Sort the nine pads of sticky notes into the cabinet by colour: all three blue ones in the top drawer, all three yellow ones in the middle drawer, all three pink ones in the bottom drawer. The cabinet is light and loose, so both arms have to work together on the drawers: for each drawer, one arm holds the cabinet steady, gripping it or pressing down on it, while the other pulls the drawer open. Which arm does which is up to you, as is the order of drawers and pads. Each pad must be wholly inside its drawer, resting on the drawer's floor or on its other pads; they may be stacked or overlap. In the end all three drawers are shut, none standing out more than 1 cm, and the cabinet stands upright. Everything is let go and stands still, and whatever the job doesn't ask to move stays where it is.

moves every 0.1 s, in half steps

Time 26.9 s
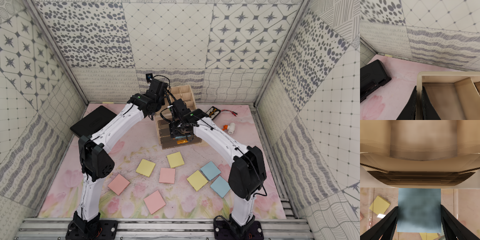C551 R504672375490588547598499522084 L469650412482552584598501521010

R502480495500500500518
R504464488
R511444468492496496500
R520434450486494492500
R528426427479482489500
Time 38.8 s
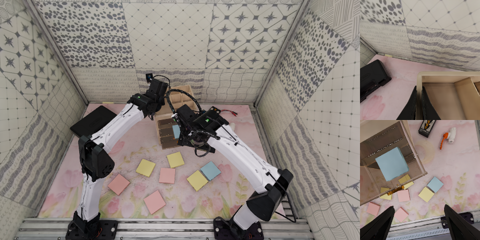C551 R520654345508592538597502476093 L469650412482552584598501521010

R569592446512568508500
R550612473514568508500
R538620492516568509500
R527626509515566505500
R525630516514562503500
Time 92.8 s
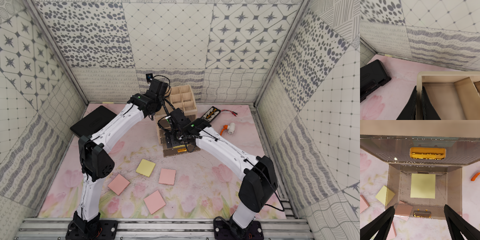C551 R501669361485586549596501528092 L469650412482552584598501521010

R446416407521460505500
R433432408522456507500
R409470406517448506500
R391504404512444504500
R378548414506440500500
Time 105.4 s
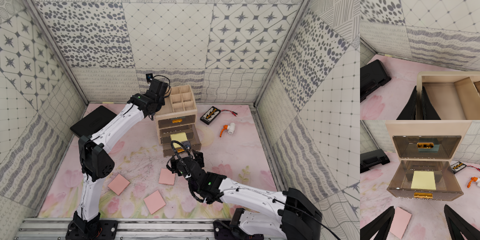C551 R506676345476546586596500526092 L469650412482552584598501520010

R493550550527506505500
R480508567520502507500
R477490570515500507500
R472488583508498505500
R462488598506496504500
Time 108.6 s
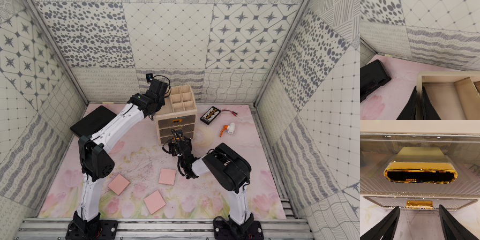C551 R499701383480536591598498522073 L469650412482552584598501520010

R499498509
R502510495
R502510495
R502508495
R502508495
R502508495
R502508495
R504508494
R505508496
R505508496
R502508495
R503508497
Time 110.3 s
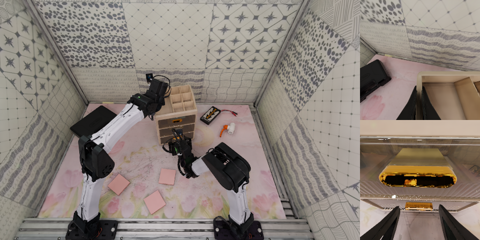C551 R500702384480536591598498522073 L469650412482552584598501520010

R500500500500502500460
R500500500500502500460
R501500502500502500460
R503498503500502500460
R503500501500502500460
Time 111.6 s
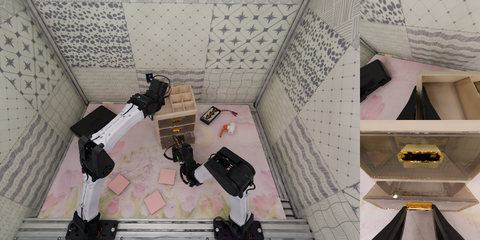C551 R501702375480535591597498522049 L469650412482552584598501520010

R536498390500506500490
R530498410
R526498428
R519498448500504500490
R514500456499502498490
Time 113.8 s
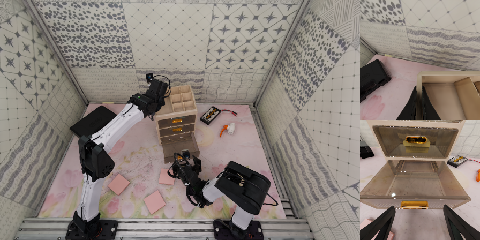C551 R508702353484536592598496519090 L469650412482552584598501520010

R494496466497500503500
R489500455493502503500
R498524437480516497500
R512544425467532491500
R487536413459542492500
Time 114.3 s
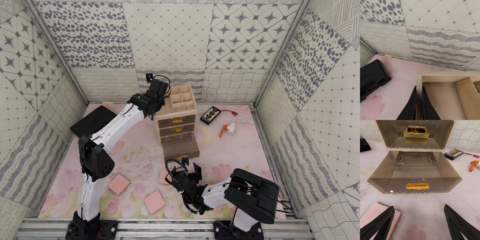C551 R507703343492544589599494512093 L469650412482552584598501520010

R460520406456548495500
R431506408460546500500
R421512408461542498500
R434514422469534497500
R458516439475528497500
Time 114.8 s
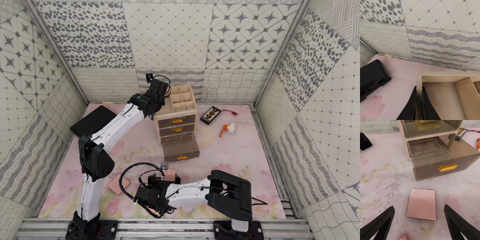C551 R485700330504559581600502494093 L469650412482552584598501520010

R500522461481520494500
R514524474485514493500
R514524480487506494500
R504522482488502496500
R497520482489500498500
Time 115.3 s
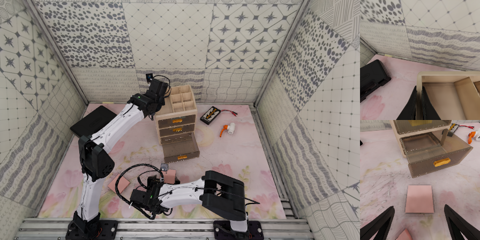C551 R487700328511561578599500486093 L469650412482552584598501520010

R496520482489500498500
R494516485490500497500
R495512491493500498500
R497504497
hold
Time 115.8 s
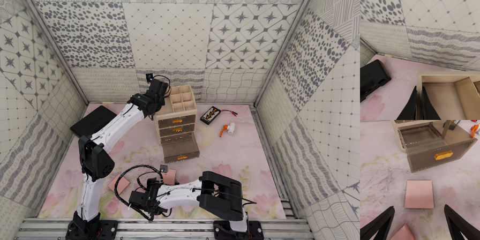C551 R486703326512565575599498486093 L469650412482552584598501520010

hold
hold
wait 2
R493520509501498504500
R485542516503496507500
R493558522501498504500
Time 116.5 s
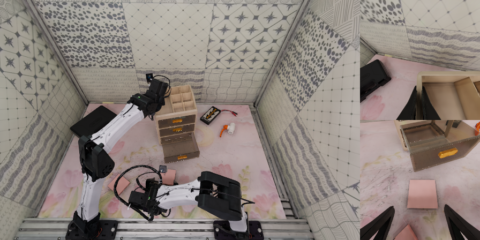C551 R484704326510565575599501487093 L469650412482552584598501520010

R508568522501500497500
R512552521
R513536517501500497500
R509518512
R505510509
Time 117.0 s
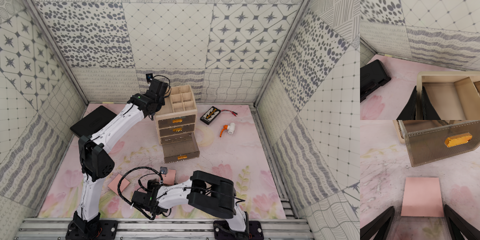C551 R485713328510565575599500487093 L469650412482552584598501520010

R509510507
R511510507
R513510506
R513510506
R512508504
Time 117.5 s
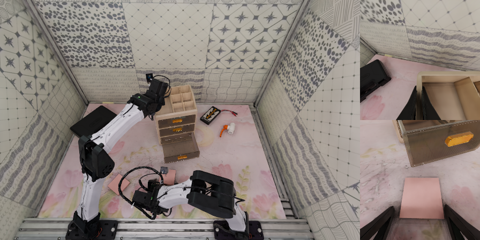C551 R485714329510565575599499487093 L469650412482552584598501520010

R505504502
hold
hold
hold
hold
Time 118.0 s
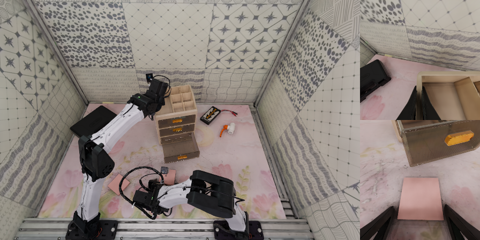C551 R486714329510565575599499487093 L469650412482552584598501520010

R501498502500500500460
R503498501500500500460
R501498502500500500460
R500498500500500500460
R500498500500500500460
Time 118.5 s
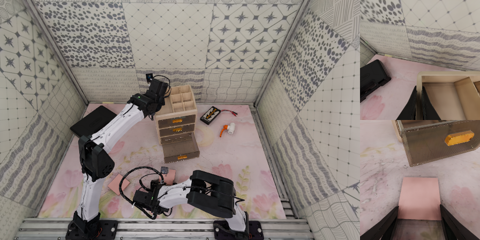C551 R486714329510565575599499488074 L469650412482552584598501520010

R500498500500500500460
R504472494499500498490
R508446488499500496490
R522408479492490490490
R529376474489480489490
R523350483488470496490
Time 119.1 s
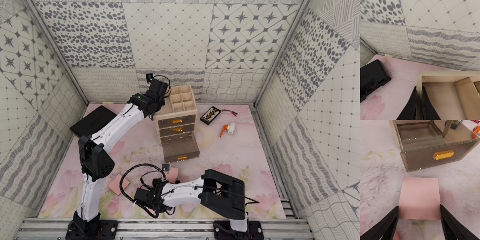C551 R490703328510566574599494492074 L469650412482552584598501520010

R522346490487462500490
R517368523488460502490
R513388553489460506490
R518430594489464504490
R513458613491462504490
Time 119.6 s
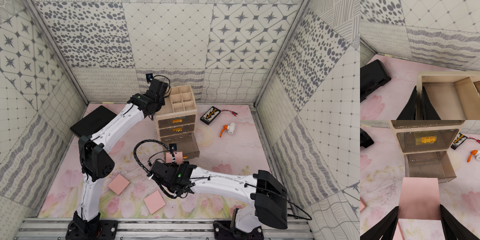C551 R498680338497571570600496508074 L469650412482552584598501520010

R509482627491464504490
R504494631492464507490
R494504620495470508490
R484512611496474512490
R468522574494478513490
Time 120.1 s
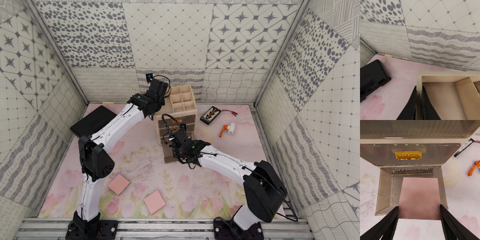C551 R508687362496579562599493515074 L469650412482552584598501520010

R459530543494480513490
R456538525490484512490
R459542522487488511490
R464536524487492511490
R466524530490496512490
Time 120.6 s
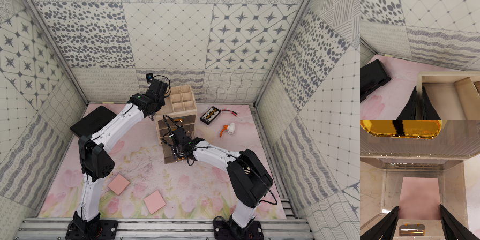C551 R507699365494585552598494521074 L469650412482552584598501520010

R467516525491496510490
R470516522490496508490
R475506514495496508490
R479498508496496508490
R482492503498496507490
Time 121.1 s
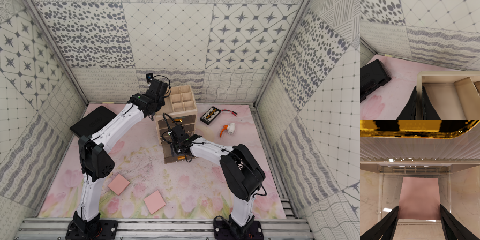C551 R505703369494587548598496520074 L469650412482552584598501520010

R479492501498496507490
R479492501498496507490
R480492503498496507490
R482492504500496506490
R487490505502498506490
R489490506
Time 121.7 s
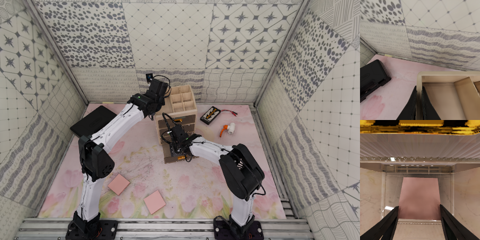C551 R504704368492588546598498522074 L469650412482552584598501520010

R494490507
R496492506
R498494505
R498494505
R498494505
R500496504
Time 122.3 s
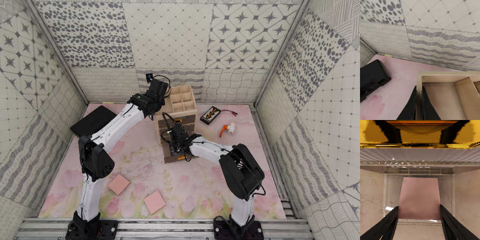C551 R503703369491588547598499522074 L469650412482552584598501520010

R501496502
hold
hold
hold
R502498499500500500520
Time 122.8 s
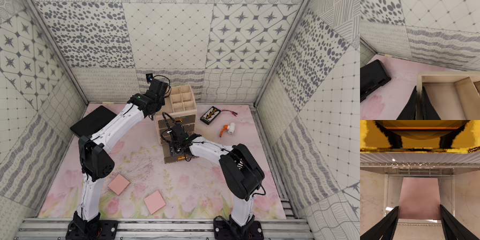C551 R503703369490587547598499522074 L469650412482552584598501520010

R502496499500500500520
R502488495500500500518
R503478490
R505470485
R507462480
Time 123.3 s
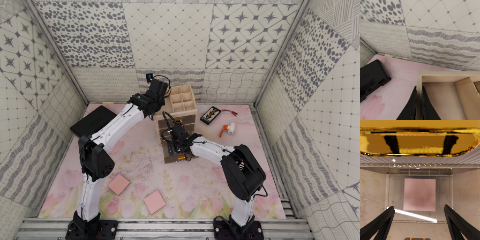C551 R503701369490587548598499522093 L469650412482552584598501520010

R510458475497500499500
R510458470496500495500
R507452463496504495500
R507448457498508494500
R475438439506502500500
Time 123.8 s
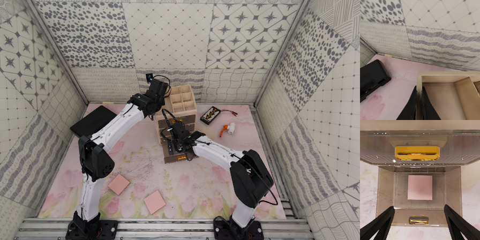C551 R503691364490587549598499521093 L469650412482552584598501520010

R444430425514496503500
R397440408520482507500
R370458399523472511500
R358490402524464512500
R355512409525460514500
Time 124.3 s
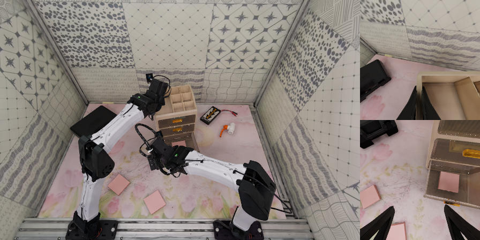C551 R479681344472578556591503542093 L469650412482552584598501520010

R358540417524458512500
R357564421522454509500
R356578424522450507500
R357578426520448507500
R366574435518450508500
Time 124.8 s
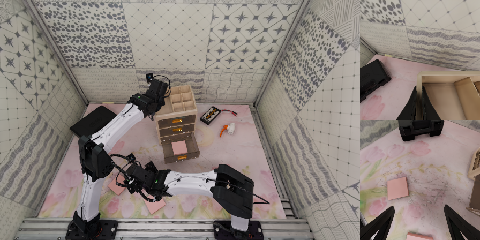C551 R452693328451570552573500568093 L469650412482552584598501520010

R374572438514452508500
R401554454509464507500
R418534465507472508500
R448512477503482507500
R467504485502488506500
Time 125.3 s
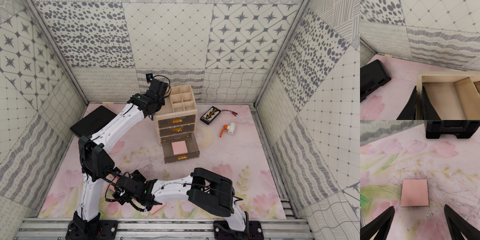C551 R437702321441566546560498580093 L469650412482552584598501520010

R481508488501492502500
R487512488500494500500
R489514487
R491516486
R491516488
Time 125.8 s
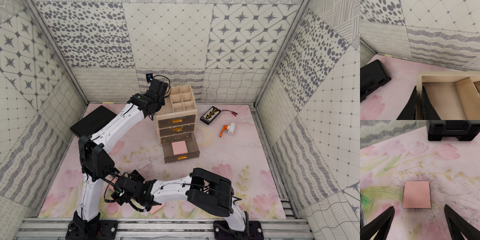C551 R436702321439565546559498581093 L469650412482552584598501520010

R495510491
R496504495
hold
hold
hold
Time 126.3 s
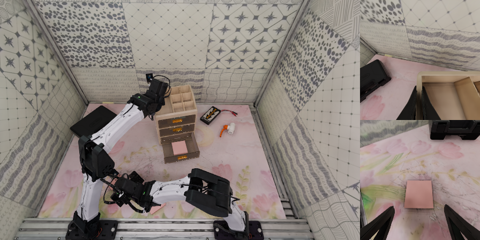C551 R435703320439566544558498582093 L469650412482552584598501520010

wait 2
R489518504499500503500
R475534507500498504500
R476552509
R483558513500498500500
R492542514
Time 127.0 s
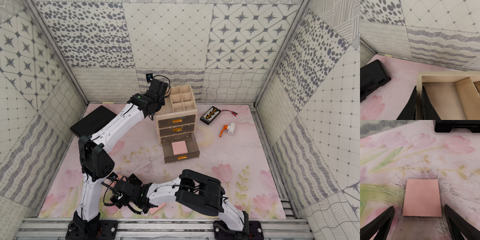C551 R432712320439566543556499583093 L469650412482552584598501520010

R493522515500502500500
R495504515
R497496514
R503498514
R505502513
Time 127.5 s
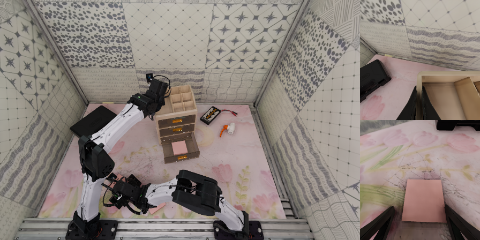C551 R431713320438566543556499583093 L469650412482552584598501520010

R505502513
R504502509
R503502507
R503502507
R501502504
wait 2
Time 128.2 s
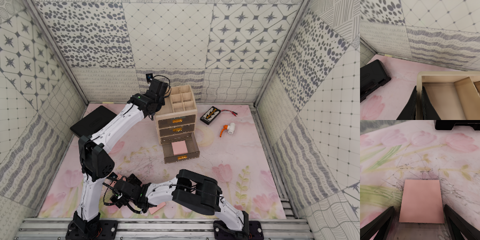C551 R431714321438566543557499582093 L469650412482552584598501520010

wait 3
R502502499
R502506499
R503506501500500500460
R503504501500500500460
R502504499500500500460
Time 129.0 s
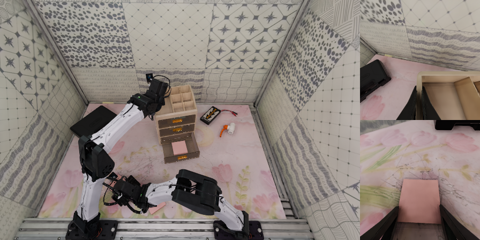C551 R431714321438566543557499582074 L469650412482552584598501520010

R502504499500500500460
R502502499500500500460
R502502499500500500460
R506476500499500498490
R510450498499500496490
R542424514497508493490
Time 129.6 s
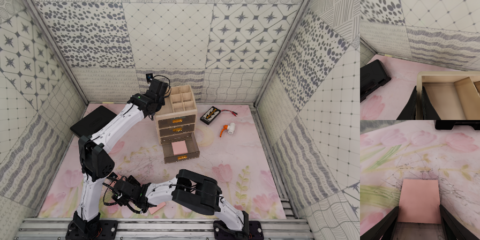C551 R432713321439567543557498582074 L469650412482552584598501520010

R571400531496516489490
R597384553495526493490
R617390567495532493490
R633414570496536491490
R639430567495538487490
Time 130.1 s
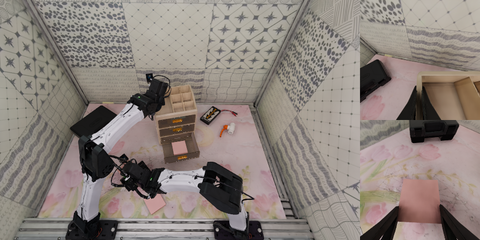C551 R445695331446568549567500574074 L469650412482552584598501520010

R638434566496540489490
R635428569497542493490
R634430571499542498490
R634436571502544499490
R636456571502542499490
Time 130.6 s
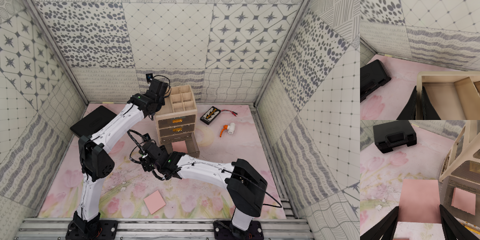C551 R470681349463570562586500552074 L469650412482552584598501520010

R634472567501540497490
R625486560501536497490
R614490553502532499490
R602492545503528501490
R597492542503526501490
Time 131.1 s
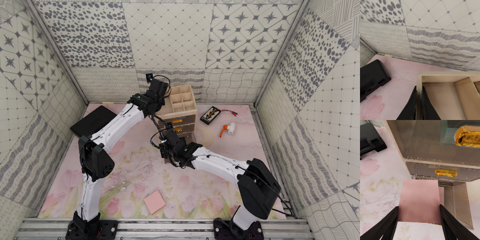C551 R491681362478571567594499533074 L469650412482552584598501520010

R575500536503520503490
R556508528501514504490
R532528511496506501490
R515544501492502501490
R504562500484498497490
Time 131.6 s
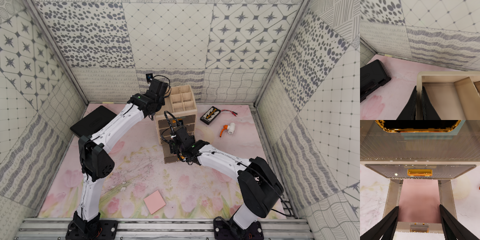C551 R502687368486572567598499522074 L469650412482552584598501520010

R503580503477498496490
R501570504477498496490
R501550508480500497490
R494526513487500500490
R491514516490500502490
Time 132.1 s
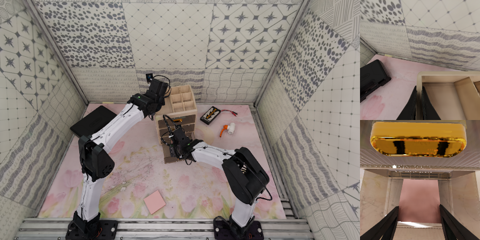C551 R503701370488581557597498523074 L469650412482552584598501520010

R496506508492500501490
hold
R501494497
R501492497
R501490497
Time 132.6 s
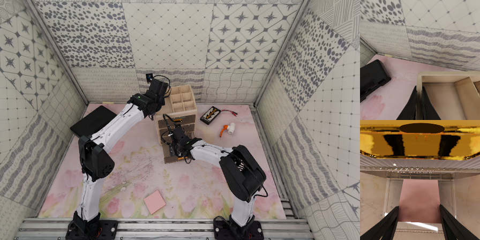C551 R502703371488583555597499523074 L469650412482552584598501520010

R501492497
R502494499
R502494499
R500494500
R498494501
